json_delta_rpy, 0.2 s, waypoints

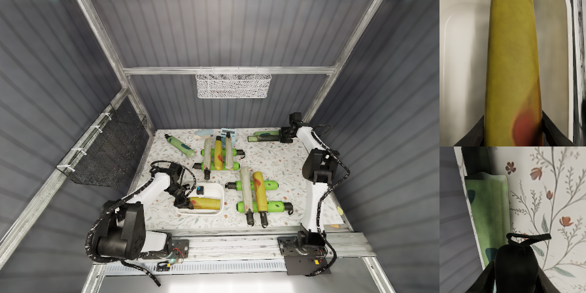R 591 -361 83, 51 3 -86, -86 -1 -51, 36. L 184 199 62, -19 -46 -87, -98 4 19, 44. Camera -53 57 795, 63 -1 -77, -2 -100 -1

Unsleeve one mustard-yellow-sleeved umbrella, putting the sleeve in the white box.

{"right": {"position": {"x": 4.9, "y": -6.1, "z": -40.1}, "rotation": {"roll": 0.0, "pitch": 0.2, "yaw": -1.1}, "grip": 0.00}, "left": {"position": {"x": -3.5, "y": -2.6, "z": -16.4}, "rotation": {"roll": -4.6, "pitch": 1.3, "yaw": 0.9}, "grip": 0.00}}
